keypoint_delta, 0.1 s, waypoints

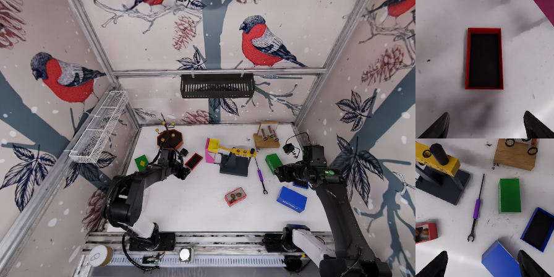R 330 684 373, -15 82 55, 97 0 26, 76. L -156 844 480, 37 79 48, 80 -1 -59, 79. Camera 899, -2 77 64, 100 2 0

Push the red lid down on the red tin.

R500500500504500501495501499 L501492506507495502501493509
